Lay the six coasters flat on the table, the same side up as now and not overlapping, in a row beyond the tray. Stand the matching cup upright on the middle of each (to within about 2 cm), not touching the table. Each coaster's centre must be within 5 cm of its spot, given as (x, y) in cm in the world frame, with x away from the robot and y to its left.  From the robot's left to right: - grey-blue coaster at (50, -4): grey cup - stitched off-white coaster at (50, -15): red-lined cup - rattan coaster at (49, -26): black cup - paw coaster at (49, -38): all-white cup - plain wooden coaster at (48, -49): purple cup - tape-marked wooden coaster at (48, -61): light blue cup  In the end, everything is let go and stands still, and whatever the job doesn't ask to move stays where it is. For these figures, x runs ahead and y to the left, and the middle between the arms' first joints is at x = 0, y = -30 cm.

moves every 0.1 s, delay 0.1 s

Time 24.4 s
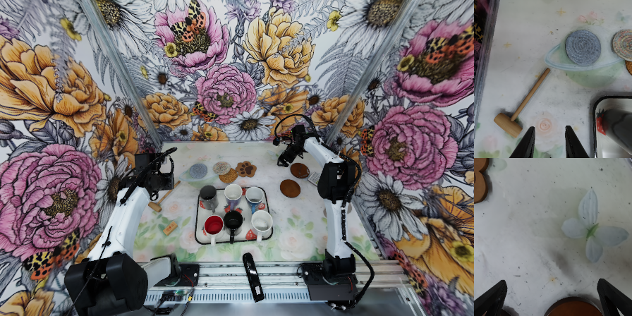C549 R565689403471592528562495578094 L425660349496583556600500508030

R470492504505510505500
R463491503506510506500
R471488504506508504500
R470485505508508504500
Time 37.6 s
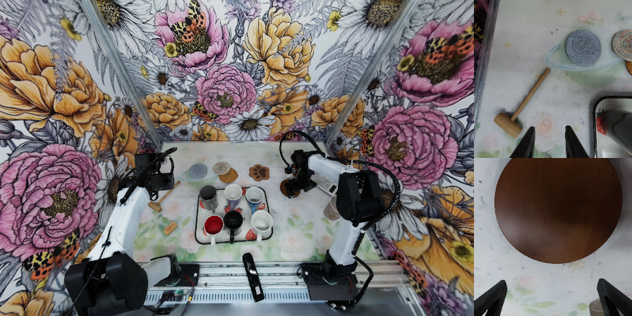C549 R579694352504599489593501538094 L425660349496583556600500508030

R498500503
R499500502
hold
hold
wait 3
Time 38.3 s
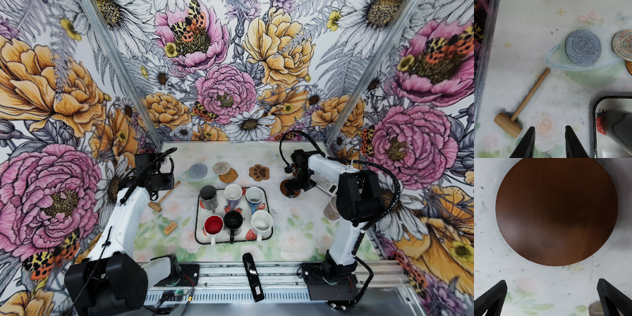C549 R579693352504599490593501538094 L425660349496583556600500508030

hold
hold
R500502499
R500501499
hold
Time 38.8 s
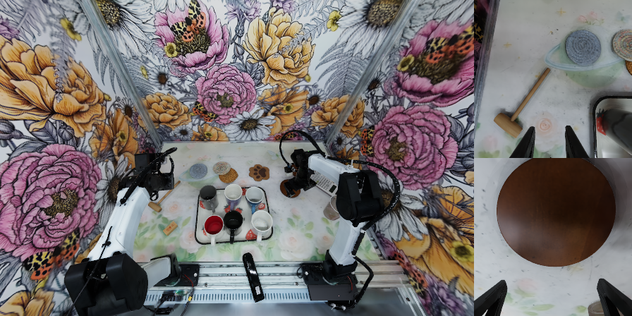C549 R579694353504599490593501538094 L425660349496583556600500508030

R502512497
R503524496
R504531495
R504531493
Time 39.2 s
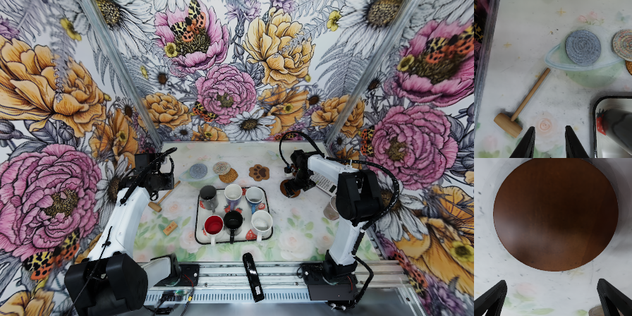C549 R579698352504599490593501538094 L425660349496583556600500508030

R503526497
R502521499
R502521499
R502522497
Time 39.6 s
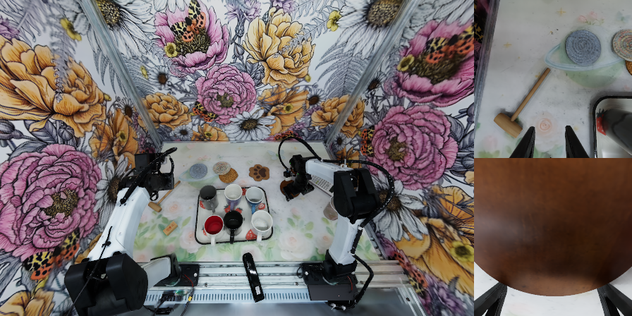C549 R579703352504599490593500538094 L425660349496583556600500508030

R500518501
R498514505
R495512513
R493511520
R491510525
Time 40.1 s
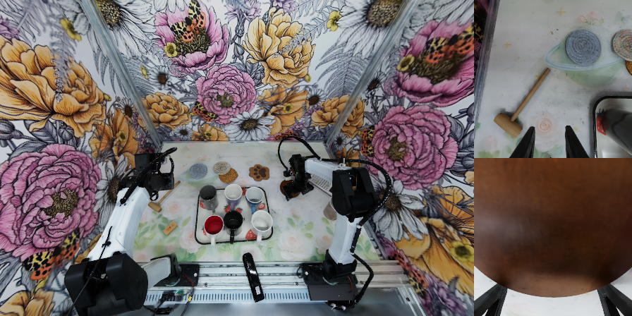C549 R579703354505599488593500536094 L425660349496583556600500508030

R489512526
R487511526
R486509528
R485509528503499501500
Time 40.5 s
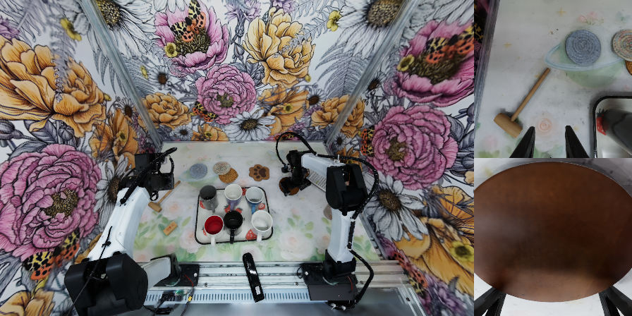C549 R577703361505599487593500536094 L425660349496583556600500508030

R485511527
R485513525
R485515524
R486515524
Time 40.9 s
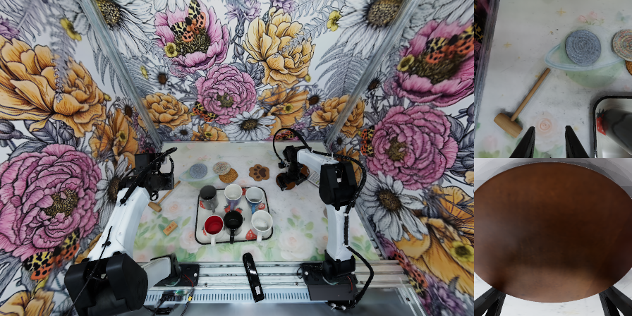C549 R574703368505599488593500537094 L425660349496583556600500508030

R486515523
R488514519
R488512516
R489510514
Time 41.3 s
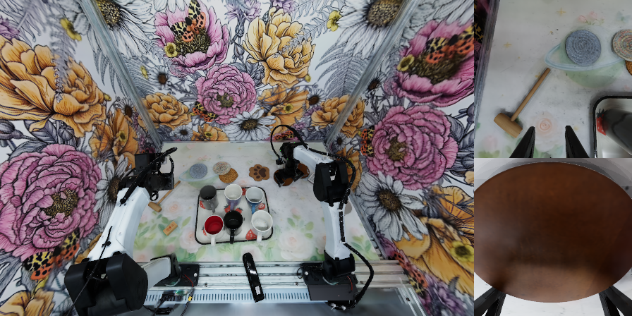C549 R572703373505599487593500537094 L425660349496583556600500508030

R489508514
R490509510
R490507508
R490503507
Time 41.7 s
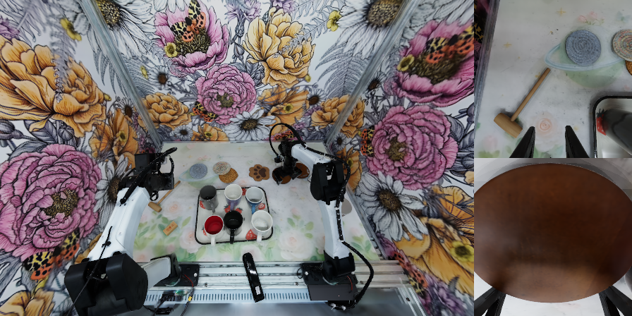C549 R571703377504599489593500536094 L425660349496583556600500508030

R491503506
R493503503
R495505499
R496507499
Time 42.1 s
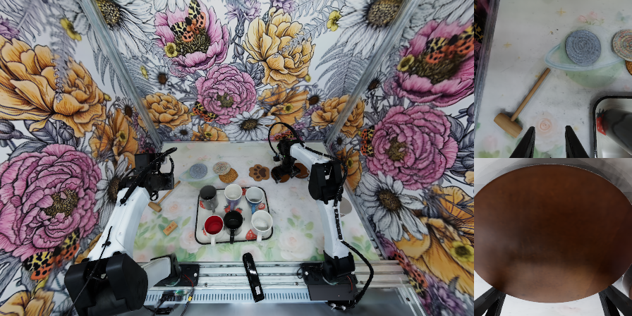C549 R570703379504599490593500536094 L425660349496583556600500508030

R500500500
hold
hold
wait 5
R501486496 L510501505496504501529
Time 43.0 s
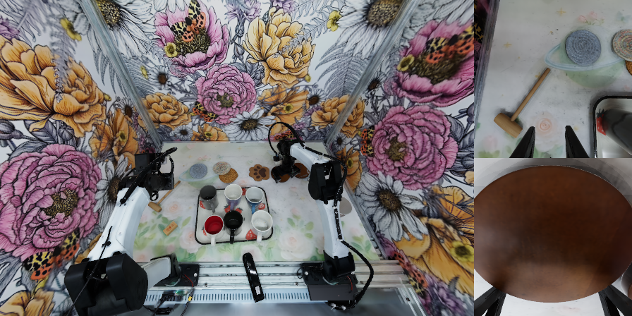C549 R569702379504599490593500536094 L425660349496583556600500508030

R502471494 L520501510493508502529
R502465494 L523500512492509503516
R508457492505502501500 L526499513491511503500
R514451488509504501500 L525499510490511504500
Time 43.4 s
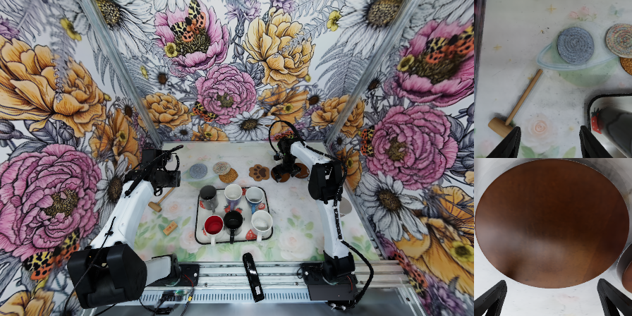C549 R570698378505599488593500536094 L431661353499586552600501500059

R517445486512506502500 L526500510489512505500
R524445489518509503500 L530503510487514506500
R529452491522511503500 L532506510486515506500
R525467493519510503500 L526506507487513505500
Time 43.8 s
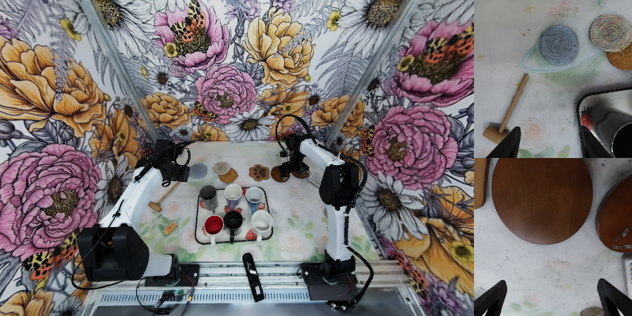C549 R576684371503600497595498531094 L441660359502590543599504487059

R525468498522511503500 L526509506487513506500
R525468500524511503500 L527510506486514506500
R522472500521510503500 L524509505488513506500
R524466500523511503500 L526512505487515506500
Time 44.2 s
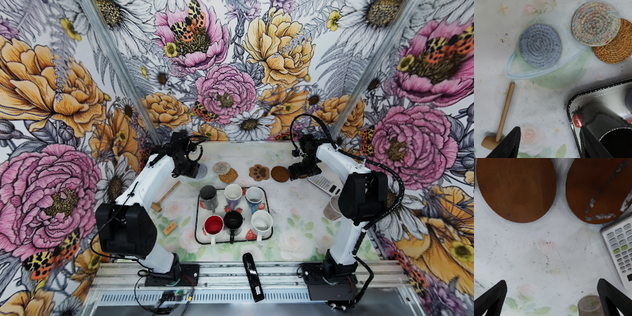C549 R585677365501599511598497521094 L450663364503594534596506473059

R525464501525512503500 L526515504486515506500
R522470498522510503500 L523512504488514506500
R524466499524511503500 L526518504487515506500
R525464500525511504500 L526520502486516507500
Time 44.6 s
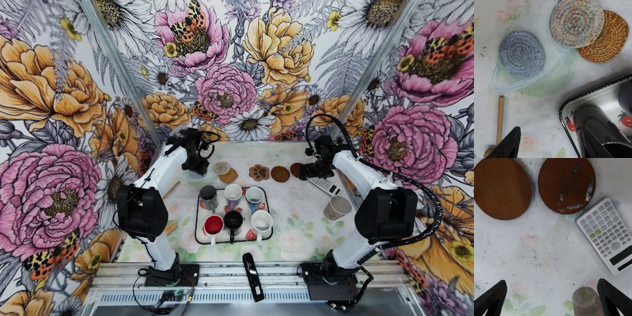C549 R593670363502596527599495510094 L457666368503597525591507460059

R521469499522510503500 L523518503488514506500
R524465499524510503500 L524522502487515506500
R525464499526510503500 L525525501486516507500
R521469499523509503500 L521521501488515506500
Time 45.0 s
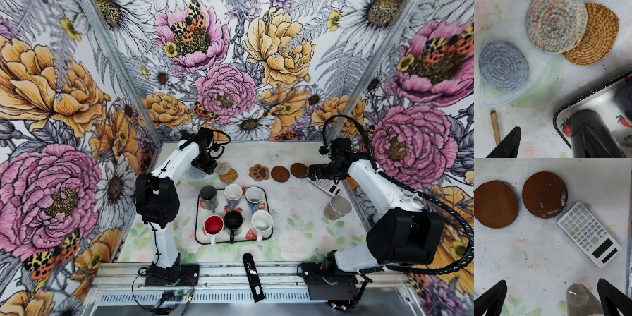C549 R601663358503591542600497499094 L466672373502599516584507447059

R514474504518506502500 L523527499486516506500
R504481510514502501500 L521528497485515507500
R499489511510501501500 L519526498486514507500
R499490509509501501500 L513529493485511506500
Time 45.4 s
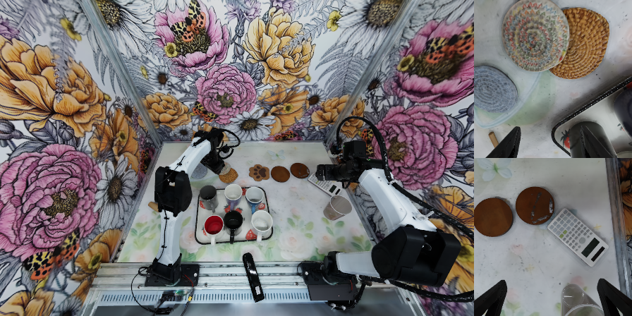C549 R605659357504587549600499493094 L474680379500600509576506435059

R500490508509501501500 L505527487485508506500
R500490508509501501500 L501524486486505506500
R500490507508501500500 L500521486488504505500
R500490507507500500500 L500517487489504505500
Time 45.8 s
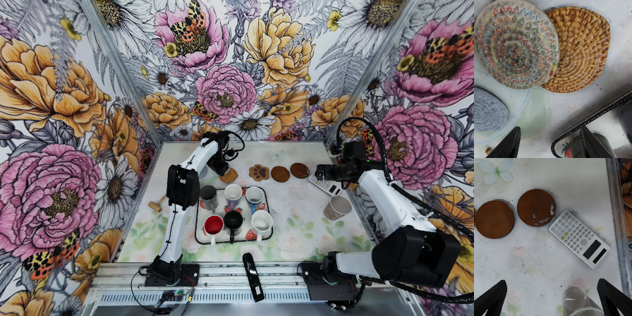C549 R605658358504585552600500493094 L476687379497600501572502431059

R501493505504500500500 L500513487490503504500
R501497503 L501512488492503503500
L500513486492502503500
L500514486492502503500
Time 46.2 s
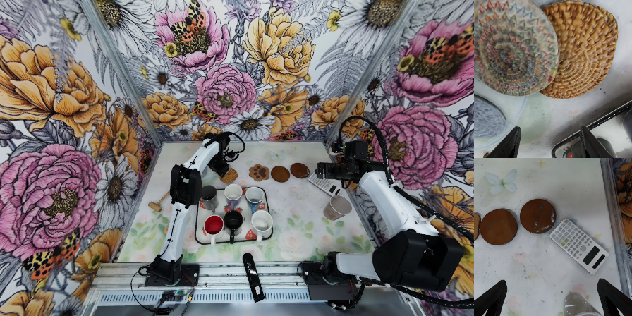C549 R605656359504583556600500493094 L476689379496600498572501430059

L500517485492502503500
L500518485492502503500
L500516485492502503500
L500513487493502503500
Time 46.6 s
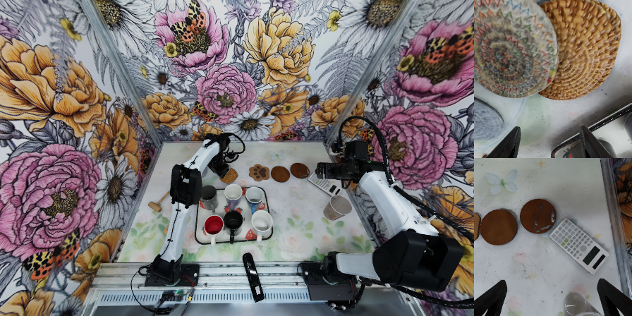C549 R604656359504583556600500493094 L476691379496600497572501430059

L500511487493502503500
L500511487493502503500
L500511486493502503500
L500510487493502503500
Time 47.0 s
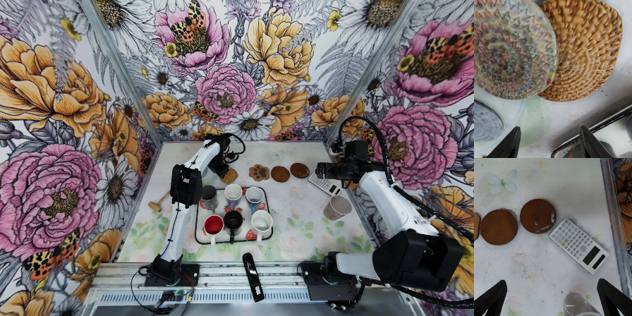C549 R604656359504583556600500493094 L476692378495600496571501430059

L499506489494502502500
L498502493496501501500
L498499497
L499497500
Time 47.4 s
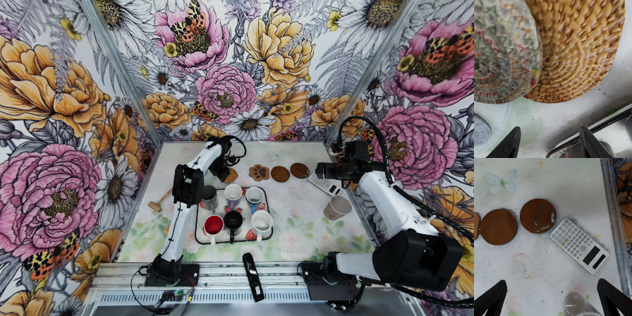C549 R604657359504583555600500493094 L476694375493599490570498429059

L499497502
L500497502
L500497503
L500498503
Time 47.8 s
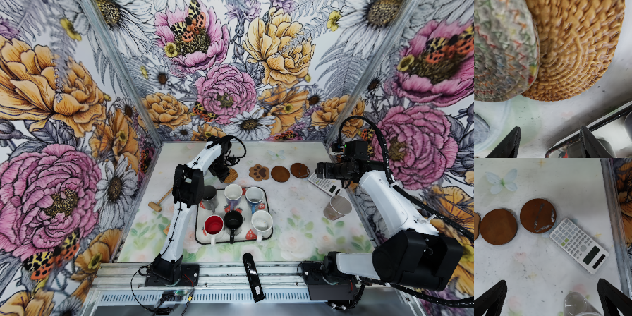C549 R605656360504583555600500493094 L476694375493599490570498428059

L500498503
L501499502
L501499502
L501499501
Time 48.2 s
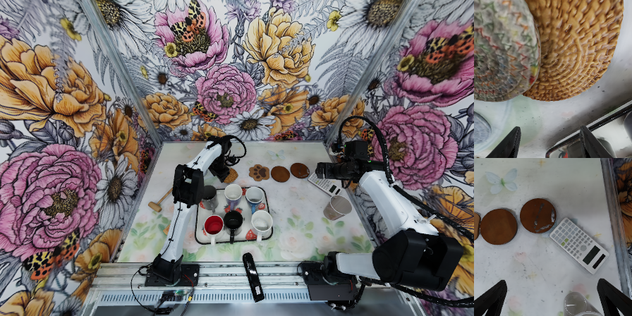C549 R604656359504583555600500493094 L476694375493599491570498428059

hold
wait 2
L499511500
L498521499
L497524498
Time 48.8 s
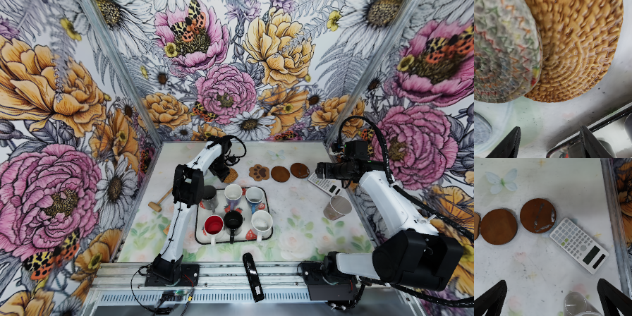C549 R604656359504583555600500493094 L476696375493599490570498428059

L498519500
L500512505503500499500
L500509505503500499500
L500509503
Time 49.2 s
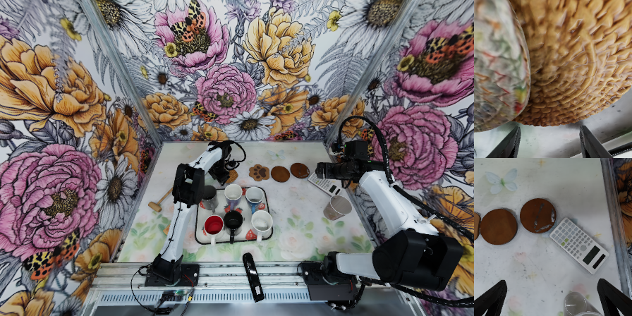C549 R604656359504583555600500493094 L476702375493599490570498428059

L500510502
L504509505
L507507507502501499500
L513507510503505497500
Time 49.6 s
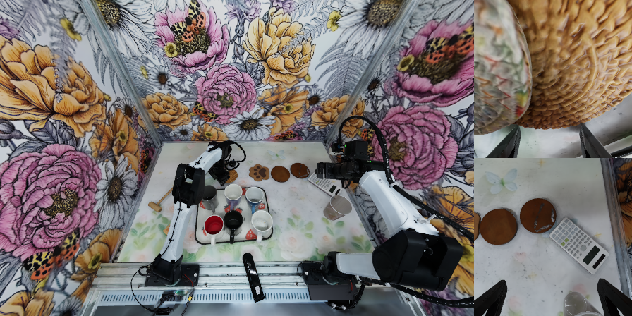C549 R605656359504583555600500493094 L476702375493599491570498428059

L516507512505508495500
L520508513505511494500
L525508512505512493500
L528508512505513492500
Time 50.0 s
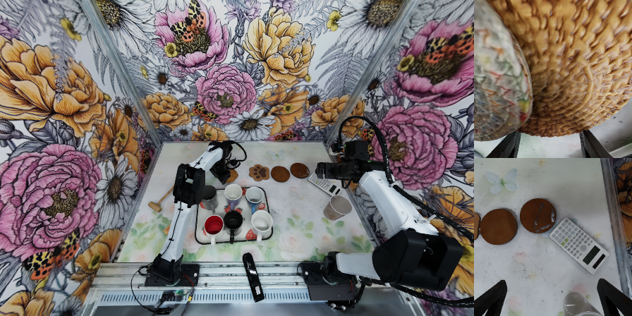C549 R605656359504583555600500493094 L479702378496600495564499423059

L528508512506513491500
L523508509504510493500
L520508508503509493500
L517507506502507495500
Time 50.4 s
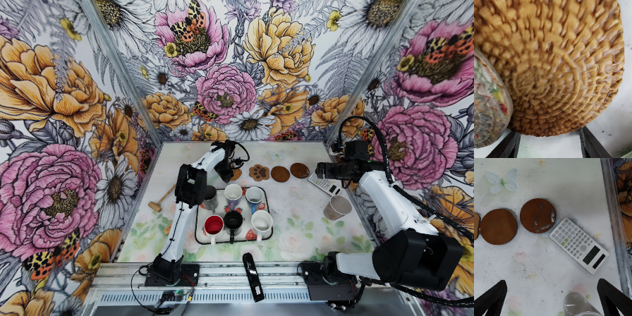C549 R605656359504583555600500493094 L484702381501600500556500417059

L518506506502507495500
L517506506502505495500
L517503506501504496500
L517499506501503496500
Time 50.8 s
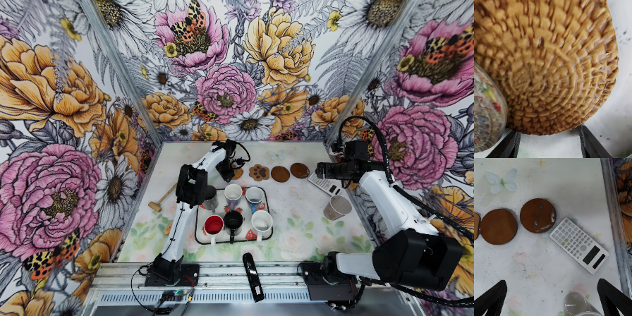C549 R605656359504583555600500493094 L486702382503600502552500415059

L514499504500502497500
L510501499
L507502497
L506503497
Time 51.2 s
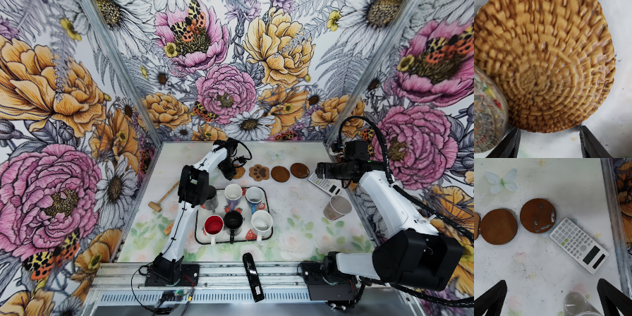C549 R605656359504583555600500493094 L488701384505600503552500414059

L506503497
L506503498
L506503498
L505503498
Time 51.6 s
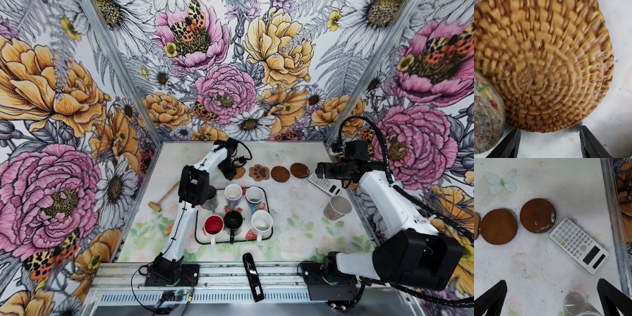C549 R605656359504583555600500493094 L489702384505600502551499414059

L503502499
hold
hold
hold
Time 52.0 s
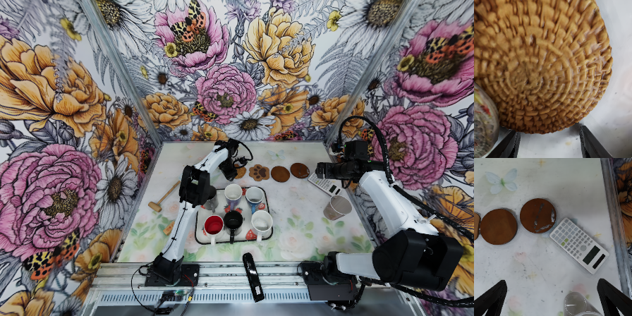C549 R605656359504583555600500493094 L490702384506600502551498414059

L498483499502500499500
L495466498504500499500
L492455504507494497500
L488445510509489495500
L487450519511482493500
L486462525511477492500
L484473532512473492471
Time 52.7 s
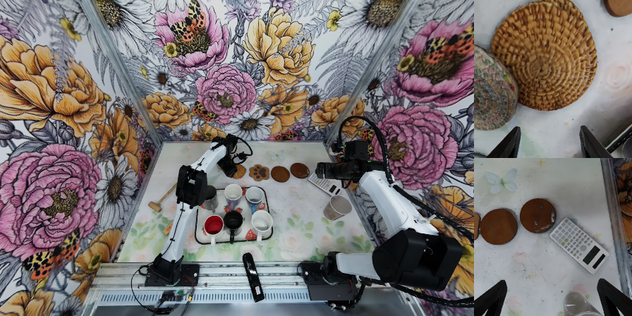C549 R605656359504583555600500493094 L489693385510599507559500419059

L486478535512471492471
L488478537513471491484
L489479538513471491500
L489481540514471491500
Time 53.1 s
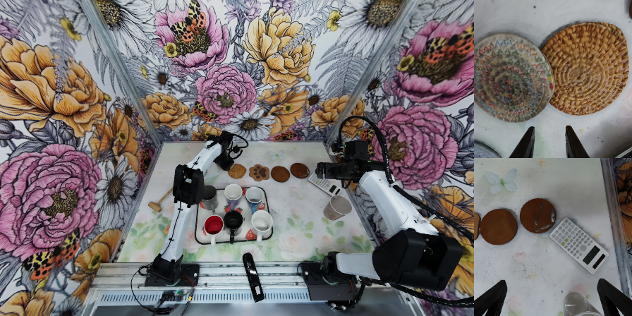C549 R605656359504583555600500493094 L486692393513598516577501436031

L488482541514471492500
L490485533512477494500
L489488531511479495500
L488493529510480496500
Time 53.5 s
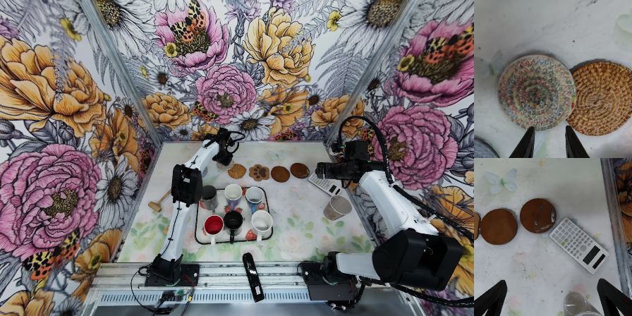C549 R605656359504583555600500493094 L485690400515595527588499453031

L487495528509481496500
L486497525508483498500
L487501521506487499500
L488502517506491500500
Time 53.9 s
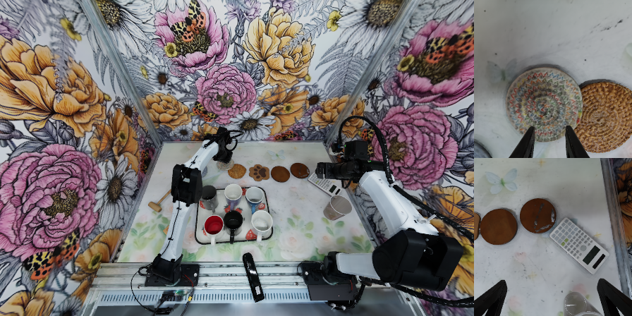C549 R605656359504583555600500493094 L484691403515594531593497464031

L489502515506493500500
L489502514506494501500
L488505511505494501500
L488502511504494501500
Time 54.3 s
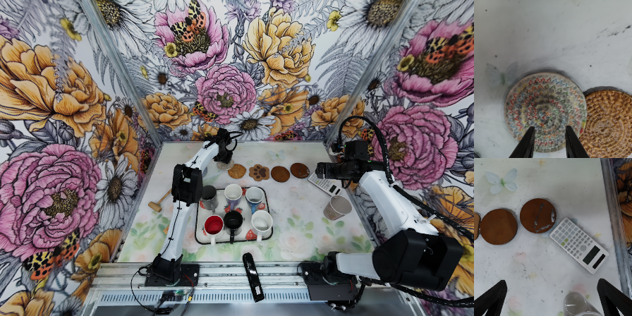C549 R605656359504583555600500493094 L485693405515593533594497465031

L488499510504495501500
L488495511505495501500
L488495511505495501500
L488496510504495501500
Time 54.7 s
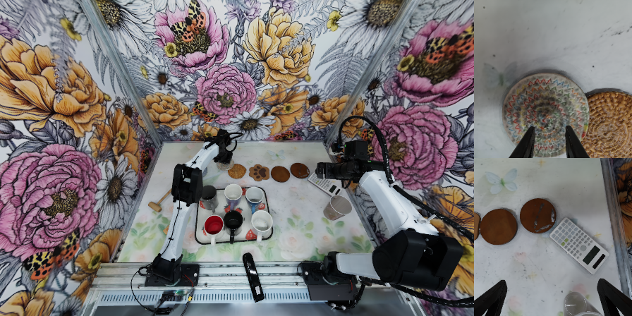C549 R605656359504583555600500493094 L485694405515593533594497465031

L488496509504495502500
L489496507503496502500
L492496505502497501500
L497496503
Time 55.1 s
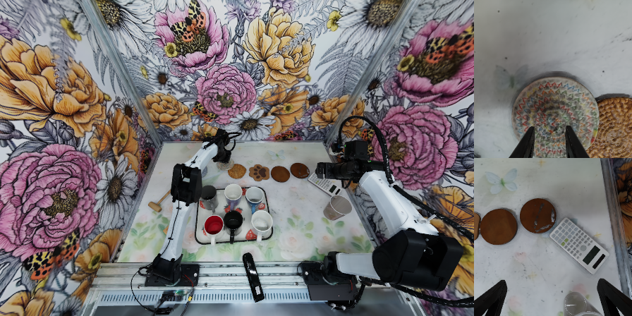C549 R605656359504583555600500493094 L482694407513593536595499469031

L500496501
L502496500
L502496500
L502497500
L502497500
L502497500
L501497500
L501497500
L501497500
L501497500
L501497500
L501497500
L501497500
L501497500
L501497501
L500497501
L500497501
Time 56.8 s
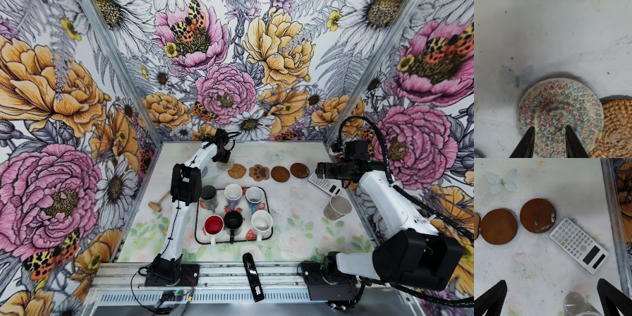C549 R605656360504583555600500493094 L481694407512592536595499470031

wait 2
L496506505
L492513509
L493521509
L493532506
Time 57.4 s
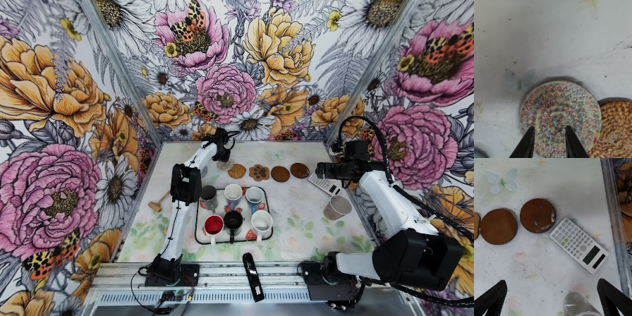C549 R605656360504583555600500493094 L481692409513591539595499470031

L495538503
L497543499497501501500
L497544498496501502500
L497543497496501502500
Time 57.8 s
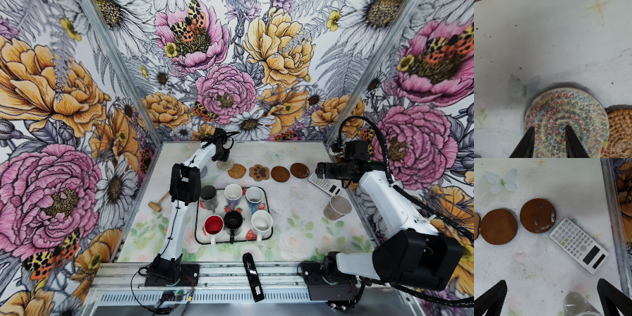C549 R605656360504583555600500493094 L480695410513591540596499471031

L496538496497501501500
L494537493497501501500
L489532486496501501500
L485523481497501501500
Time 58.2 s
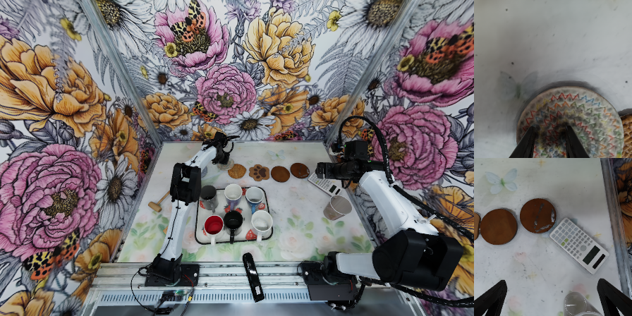C549 R605656360504583555600500493094 L480700410514590541596499471031

L477523470496501502500
L472523462494501503500
L470523459494501503500
L471522460494501503500
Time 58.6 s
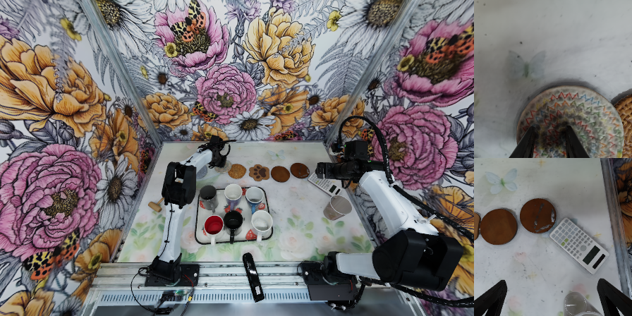C549 R605656360504583555600500493094 L474699402514590542596499471031

L473521461495502502500
L475520464495502502500
L481520472495502502500
L489511483496501502500
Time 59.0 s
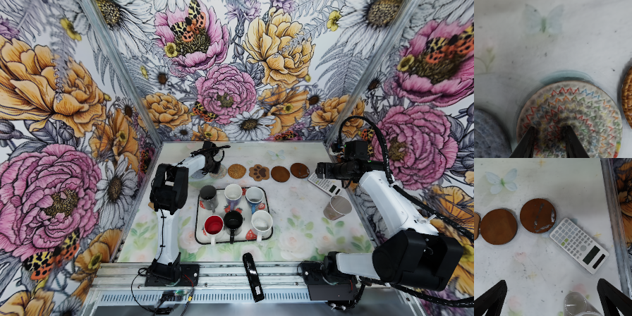C549 R605656360504583555600500493094 L467700393513590541596499471031

L494505488496501501500
L495500489496501501500
L495494489496501501500
L496489491497501501500
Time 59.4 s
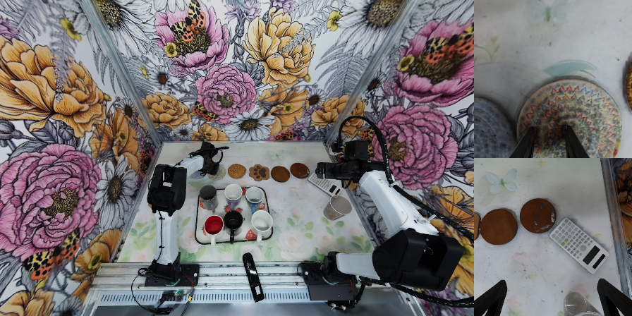C549 R605656360504583555600500493094 L466700391513591539596499471031

L497485495
L497487498
L497491499
L497497498
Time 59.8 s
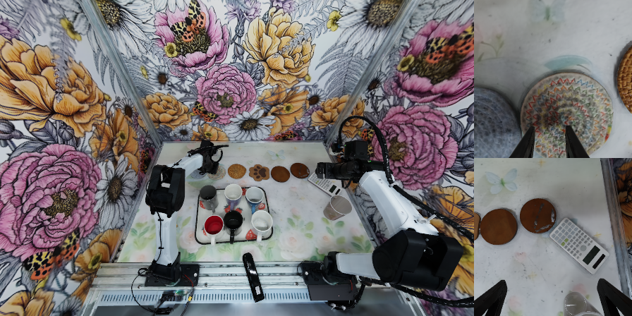C549 R605656360504583555600500493094 L466696390512592538596499471031

L497499498
L497499499
L498499500
L498499500
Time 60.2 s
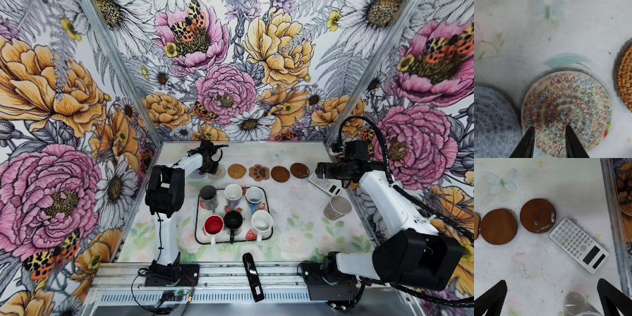C549 R605656360504583555600500493094 L466696390512592537596499470031

L498499501
hold
hold
hold
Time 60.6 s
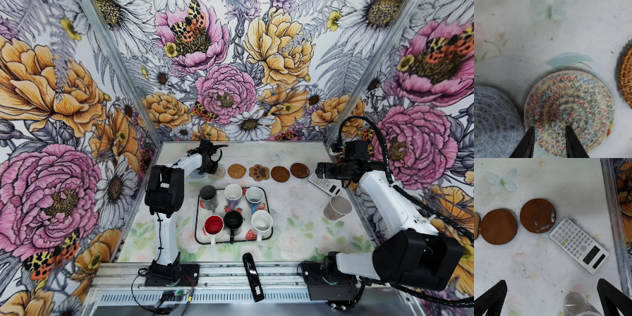C549 R605656360504583555600500493094 L465696390512592537595500470031

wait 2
L501482499
L501465498
L499447485499499500500
L497439472498498500500
